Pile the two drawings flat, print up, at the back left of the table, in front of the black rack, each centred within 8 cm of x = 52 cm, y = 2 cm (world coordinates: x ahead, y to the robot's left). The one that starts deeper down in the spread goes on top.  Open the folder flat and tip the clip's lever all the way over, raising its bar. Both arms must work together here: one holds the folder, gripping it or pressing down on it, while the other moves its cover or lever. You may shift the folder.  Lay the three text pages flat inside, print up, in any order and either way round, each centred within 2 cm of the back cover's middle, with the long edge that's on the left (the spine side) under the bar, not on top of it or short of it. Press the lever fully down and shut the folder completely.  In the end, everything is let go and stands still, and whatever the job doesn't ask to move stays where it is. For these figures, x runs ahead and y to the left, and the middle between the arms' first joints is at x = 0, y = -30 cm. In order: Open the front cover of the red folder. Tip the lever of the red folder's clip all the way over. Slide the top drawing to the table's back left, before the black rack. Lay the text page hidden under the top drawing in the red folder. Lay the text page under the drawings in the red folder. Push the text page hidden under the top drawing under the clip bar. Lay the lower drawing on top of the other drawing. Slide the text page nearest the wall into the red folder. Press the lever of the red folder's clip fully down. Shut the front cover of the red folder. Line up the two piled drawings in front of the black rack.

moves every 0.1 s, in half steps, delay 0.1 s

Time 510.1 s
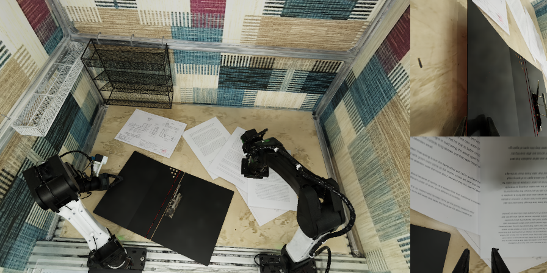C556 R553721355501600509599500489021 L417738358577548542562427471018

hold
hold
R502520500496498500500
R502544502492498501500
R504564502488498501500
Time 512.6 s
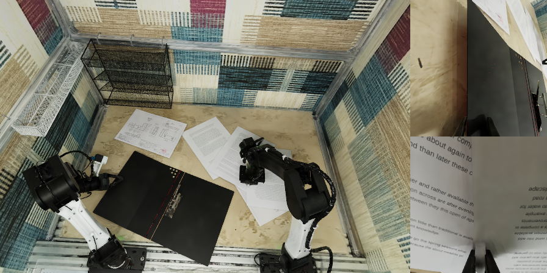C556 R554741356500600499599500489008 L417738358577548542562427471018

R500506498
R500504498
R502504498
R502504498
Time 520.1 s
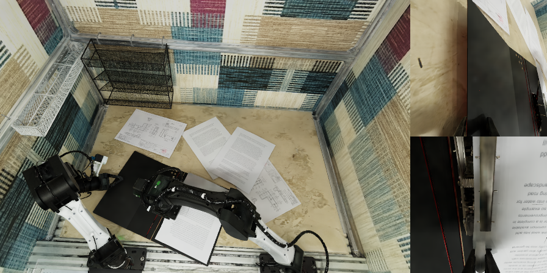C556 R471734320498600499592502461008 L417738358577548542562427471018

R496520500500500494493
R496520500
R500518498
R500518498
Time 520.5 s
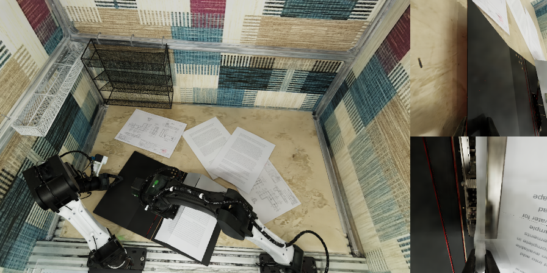C556 R470735320499600499592500461008 L417738358577548542562427471018

R500518498
R500518498
R500516498
R498512500
R498506500
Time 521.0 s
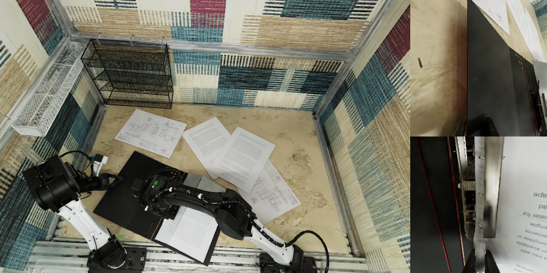C556 R470737320501600498592499461008 L417738358577548542562427471018

hold
hold
hold
hold
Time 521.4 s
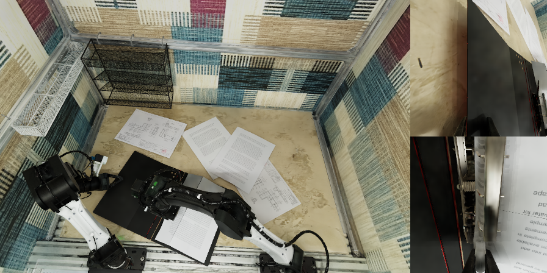C556 R470737320501600498592498461008 L417738358577548542562427471018

hold
hold
hold
hold
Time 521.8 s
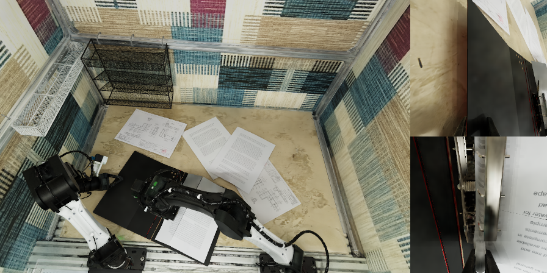C556 R470737320501600499592498461008 L417738358577548542562427471018

hold
R498498500500500500514
R498498500500500500511
R500498500500500500508
R506504500
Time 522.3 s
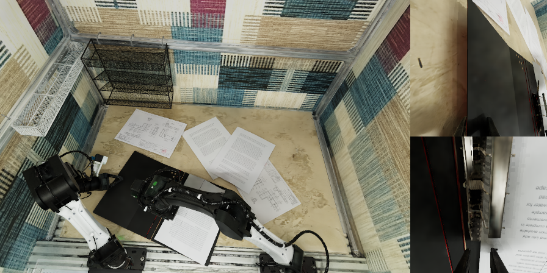C556 R469736320499600499592500461019 L417738358577548542562427471018

R508506497
R508504497
R510476497
R512448497
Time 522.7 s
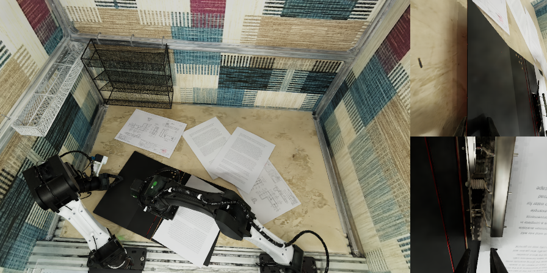C556 R469736320500600499592500461019 L417738358577548542562427471018

R525428518500502498500
R541426537502502498500
R560448554504504496500
R569452575506504498500
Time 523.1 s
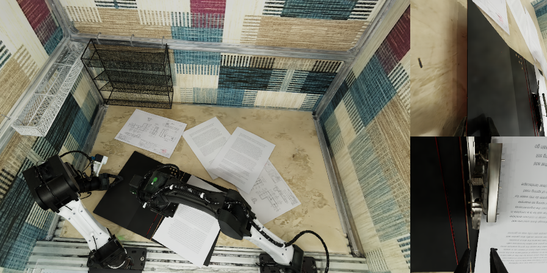C556 R471731322501600499592499460019 L417738358577548542562427471018

R568452583510504503500
R546454559508500505500
R538458555511500507500
R536462562511498509500
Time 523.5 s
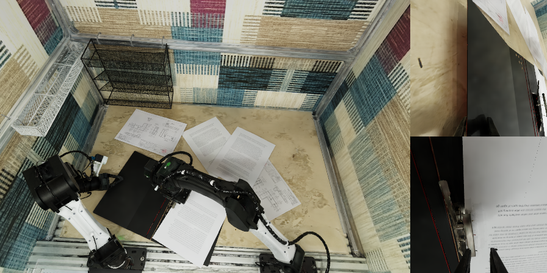C556 R481728334504600501590497456019 L417738358577548542562427471018

R547466569511500507500
R536464560511500507500
R539462565513500509504
R539462565513500509500
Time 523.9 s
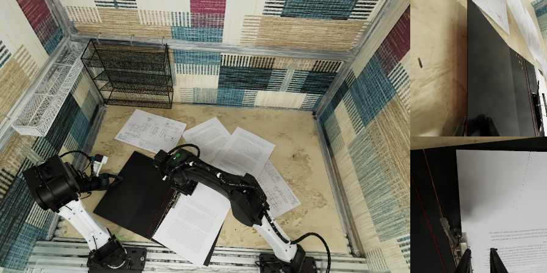C556 R487728343503600503589498454019 L417738358577548542562427471018

R547460573513500509500
R534460558511498509500
R539460563513500507500
R541462563513500507500
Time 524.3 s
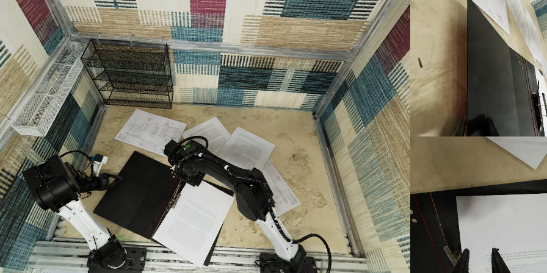C556 R494728352502600506587501452022 L417738358577548542562427471018

R547462573513500507500
R536462558513498507500
R541460563513500507500
R539458565515500507500
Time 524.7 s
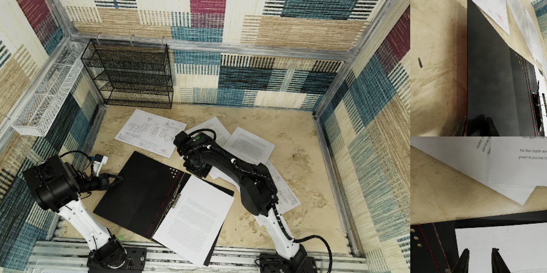C556 R501728361502600508586502449022 L417738358577548542562427471018

R543458575515500507500
R532458562515498509500
R535460568515500507505
R539468567514500505505
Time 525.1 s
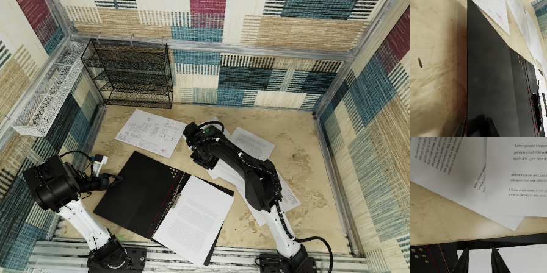C556 R508726371501599511585505447024 L417738358577548542562427472018

R541466575514500505500
R537476564512500503500
R534486556508500503500
R527496544
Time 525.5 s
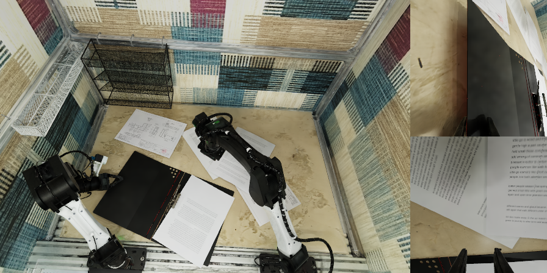C556 R514721381499598517583510446026 L417738358577548542562427472018

R523500540504496502500
R521498537
R520496529504498502500
R514492527
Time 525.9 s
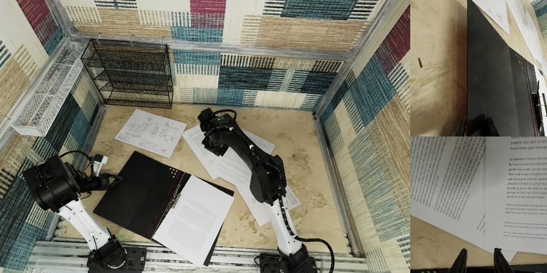C556 R517722385499598518583511446026 L417738358577548542562427472018

R512494523
R512494523
R514496523502498502500
R514496523502500502500
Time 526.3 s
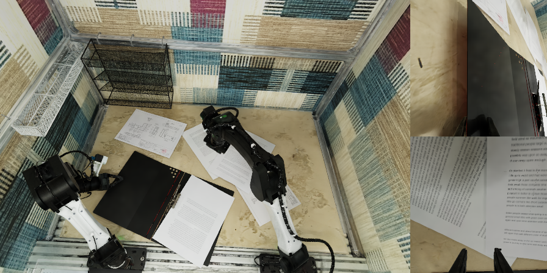C556 R519722388499598520583512446026 L417738358577548542562427472018

R511496517
R507496512
R503496508
R502496506
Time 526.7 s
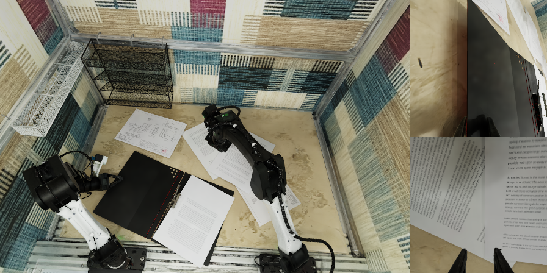C556 R520722389499598520583511445026 L417738358577548542562427472018

R503496508
R502496506
R502496506
R500496506
